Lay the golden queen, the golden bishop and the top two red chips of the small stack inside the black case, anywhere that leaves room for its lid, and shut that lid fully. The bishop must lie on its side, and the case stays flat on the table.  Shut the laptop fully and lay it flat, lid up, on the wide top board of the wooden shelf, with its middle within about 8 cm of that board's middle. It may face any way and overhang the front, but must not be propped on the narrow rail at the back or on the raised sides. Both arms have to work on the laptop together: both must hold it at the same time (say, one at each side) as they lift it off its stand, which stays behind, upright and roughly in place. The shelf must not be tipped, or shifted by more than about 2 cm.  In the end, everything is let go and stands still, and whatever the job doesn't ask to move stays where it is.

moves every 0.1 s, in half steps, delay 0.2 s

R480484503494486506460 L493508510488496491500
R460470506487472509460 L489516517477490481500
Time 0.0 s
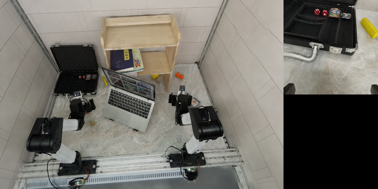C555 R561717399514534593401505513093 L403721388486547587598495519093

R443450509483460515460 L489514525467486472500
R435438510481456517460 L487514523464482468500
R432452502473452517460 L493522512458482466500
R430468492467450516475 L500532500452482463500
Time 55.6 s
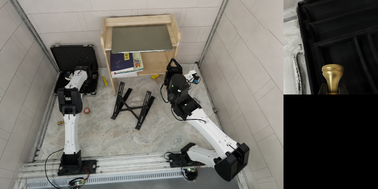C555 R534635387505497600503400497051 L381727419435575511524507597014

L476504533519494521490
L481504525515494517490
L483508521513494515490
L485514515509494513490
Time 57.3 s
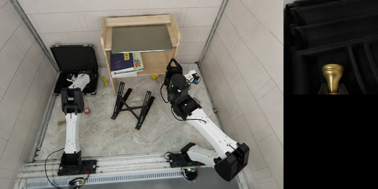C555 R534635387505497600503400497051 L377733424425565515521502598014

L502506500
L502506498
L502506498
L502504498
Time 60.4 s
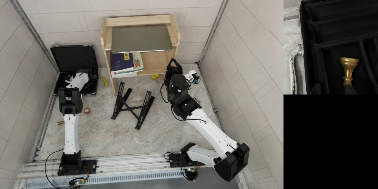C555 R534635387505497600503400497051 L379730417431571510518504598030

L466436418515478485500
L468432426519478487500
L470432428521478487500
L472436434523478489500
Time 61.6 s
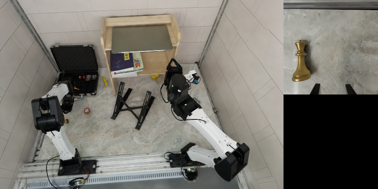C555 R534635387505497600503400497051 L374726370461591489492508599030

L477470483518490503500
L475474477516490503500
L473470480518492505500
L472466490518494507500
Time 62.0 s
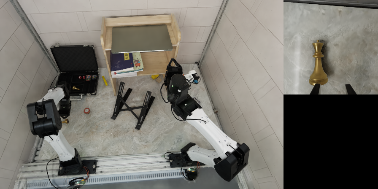C555 R534635387505497600503400497051 L374727364467593488487508599030

L474466495518496509500
L474466497516496509500
L474466497516496509500
L474466497516496509500
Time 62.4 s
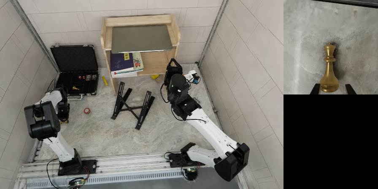C555 R534635387505497600503400497051 L373729359471595487483508598030

L474464497515496511500
L474462501513498513500
L474460507513498513500
L475460509513500515500
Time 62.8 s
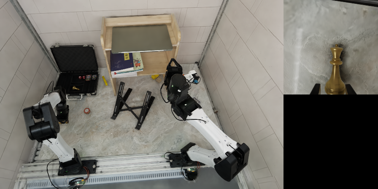C555 R534635387505497600503400497051 L373730356474596487481508598030

L473460509513500515500
L473460509513500515500
L475460509513498515500
L478464507511498513500
L482476505507500512500
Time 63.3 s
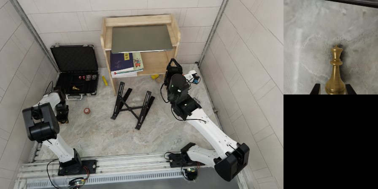C555 R534635387505497600503400497051 L372729357473596489481506598030

L486488501502500508500
L492496502
L496500500
hold
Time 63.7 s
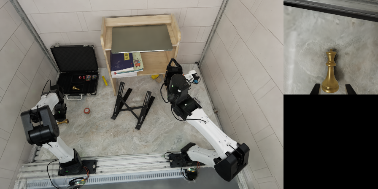C555 R534635387505497600503400497051 L370725357469595493481501598030

hold
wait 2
L500522500500502500510
L500538498500504500510
L502542496500504500505
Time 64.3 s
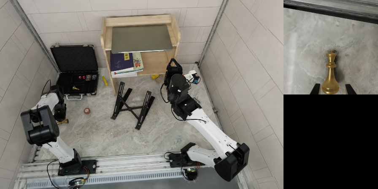C555 R534635387505497600503400497051 L370725357468594493481501598030

L500544496
L498540500
L498542500
L500534498
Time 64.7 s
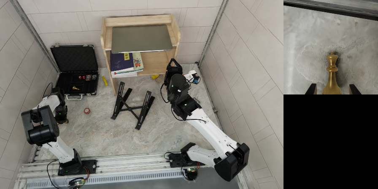C555 R534635387505497600503400497051 L370729357467594495482499598039

L500530498
L500528498
L500532496
L500534494
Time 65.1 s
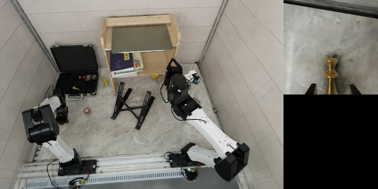C555 R534635387505497600503400497051 L369732357467594495483499598039

L502534494
L502526494
L502520494
L502516494
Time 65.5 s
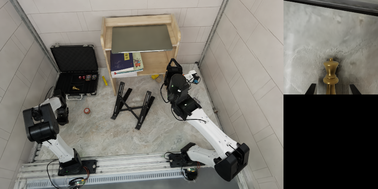C555 R534635387505497600503400497051 L369735357467594495483499598039

L502516494
L502516492494502498500
L502514492
L502508494
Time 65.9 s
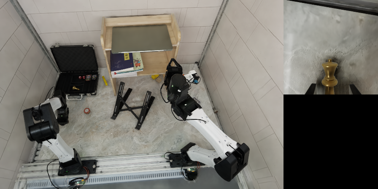C555 R534635387505497600503400497051 L369736357467594496483498598039

hold
hold
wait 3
L502502498500500498461
L502502498500500498461
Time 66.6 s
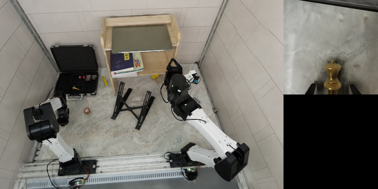C555 R534635387505497600503400497051 L369738357468594494484500599039

L504502500500500498483
L504502498500500498484
L504502498500500498484
L504502498500500498484
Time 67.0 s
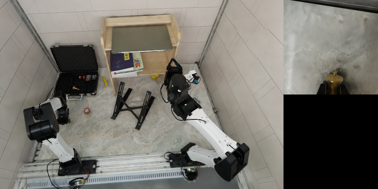C555 R534635387505497600503400497051 L369738357467594494484500599017

L504502498
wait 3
L508468506500504498490
L511436513500508498490
L524418539500524498490
L532404570504538498490
L541412586506550498490
L543426585504554498490
L529450554500540500490
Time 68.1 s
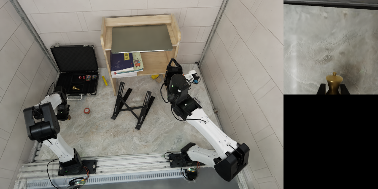C555 R534635387505497600503400497051 L372730362468595497494502600017

L525462553500542500490
L523468561498546500490
L524466579500554502490
L523462593504558502490
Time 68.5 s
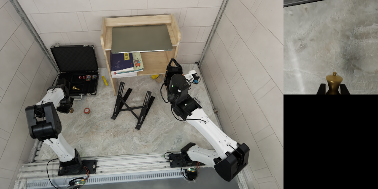C555 R534635387505497600503400497051 L377724371470595504516501599017

L525464592504560502490
L523466589504560502490
L527468590504560502490
L531468590504562502490
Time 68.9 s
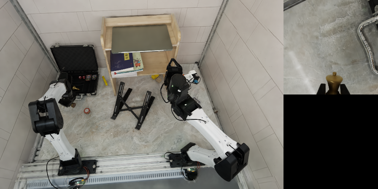C555 R534635387505497600503400497051 L379721383472595511541502591017

L535466592504562502490
L537466590506562502490
L537466588506562502490
L537468584506562502490
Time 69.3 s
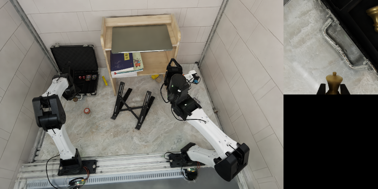C555 R534635387505497600503400497051 L383719395476595517565503576017

L535474586506562502490
L535480586508564502490
L535490584508564502490
L537496584508564502490
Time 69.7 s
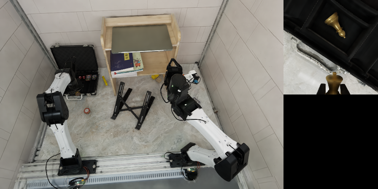C555 R534635387505497600503400497051 L387718407482595524584502554017

L539508584508562502490
L542514582510562503490
L535506560510546501490
L529508550510536501490
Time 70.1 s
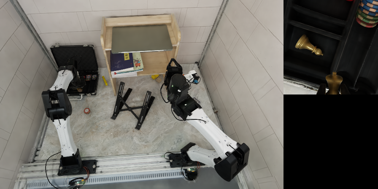C555 R534635387505497600503400497051 L390722418489595528596503528017

L523504547514528501490
L521506551516524501490
L519500547516518499490
L518500543516514499490
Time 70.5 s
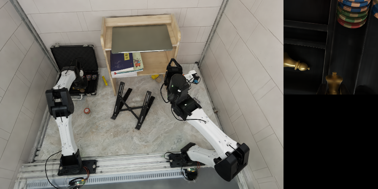C555 R534635387505497600503400497051 L393728421494596527599503512017

L516496539516510499490
L516498537516508499490
L514506529512506499490
L515508527510504499490
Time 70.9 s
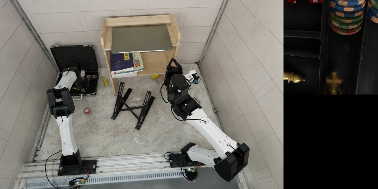C555 R534635387505497600503400497051 L393731423496596529600503507017

L513508527510504499490
L513512527510504499490
L513514525510504501490
L513512525510504499490
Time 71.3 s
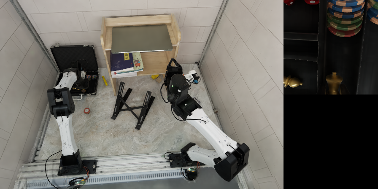C555 R534635387505497600503400497051 L394732424496595530600502506017

L513512523508504498490
L513512523508502498490
L513512523508502498490
L513510523508502498490
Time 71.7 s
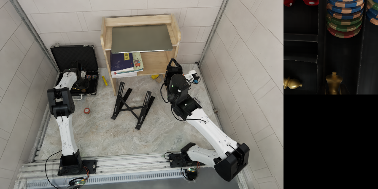C555 R534635387505497600503400497051 L394732424496595530600502506017

L513512523508502498490
L513512523508502498490
L513510523508502498490
L513500527508502498490
L512488531508502498490
L512488537508502498490
L512490541508502500490
L512488533508502500490
L511486527508502500490
L509488523508502500490
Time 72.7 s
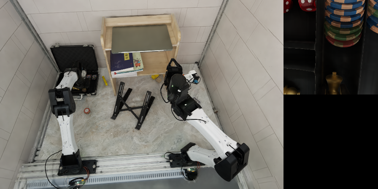C555 R534635387505497600503400497051 L394734426496595530600502505017

L509492525510502501490
L509496525510502501490
L509494525510502501490
L509494525510502501490
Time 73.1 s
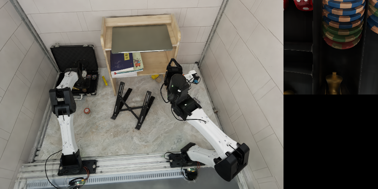C555 R534635387505497600503400497051 L394735426497595530600502505017

L507494522508502500490
L507494522508502500490
L507494522508502500490
L509494523510502501490
L505492520508500500490
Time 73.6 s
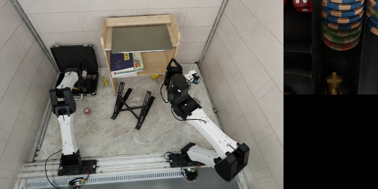C555 R534635387505497600503400497051 L395735427497595530600502505017

L503488518508500500490
L501488512
L499488510
L500490506
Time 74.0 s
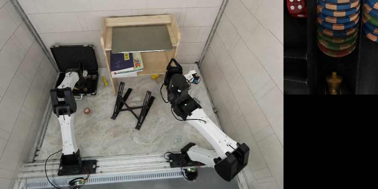C555 R534635387505497600503400497051 L395735428497595532600501504017

L500492504
L500494502
L500494500
L500494500
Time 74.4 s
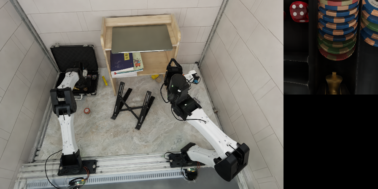C555 R534635387505497600503400497051 L395735429497594534600501504017

L500494500
L500496500
L500496500
L500496500
L500496500
L500496500
L502496500
L500496500
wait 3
L500496500500500500515
L500498500500500500515
L500498498500500500512
L498502496
L498504494
L498504494
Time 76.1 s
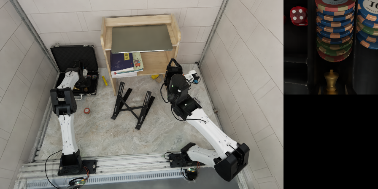C555 R534635387505497600503400497051 L396734430498594534600501504030

L500476492
L501450490
L503428474498508504500
L506408464500514506500
L513418441499528510500
L518444419495538514500
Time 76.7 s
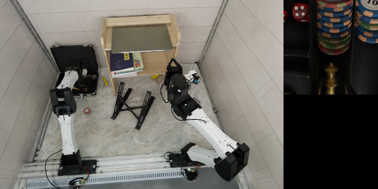C555 R534635387505497600503400497051 L396730428498594533600501503030

L518478435493534512500
L517496441497536512500
L517502441499540514500
L515500445499534512500
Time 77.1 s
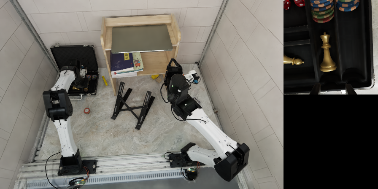C555 R534635387505497600503400497051 L398721417498595531599506489030

L517486451505538512500
L517482451509540513500
L515490449507536512500
L517490445507538512500
